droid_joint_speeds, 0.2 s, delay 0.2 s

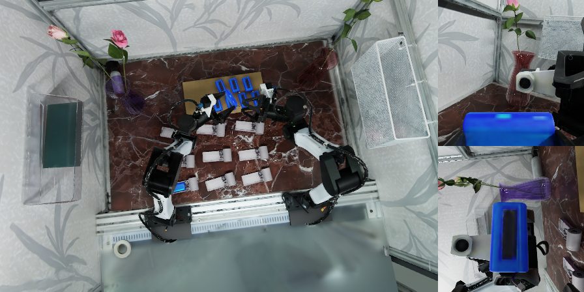R joints 15 104 50 45 -56 88, 394 -60 201, 33 94 -9, -11 -5 -99, 74. L joints -23 120 55 75 41 -14, 425 4 200, 42 -90 13, -91 -41 12, 68. Camera 108 72 1103, 16 -2 -99, -11 -99 0

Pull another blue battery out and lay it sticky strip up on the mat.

[0.00, -0.01, 0.00, 0.00, -0.02, -0.02, 0.21, 0.01, 0.00, -0.01, 0.00, 0.00, 0.00, 0.41]
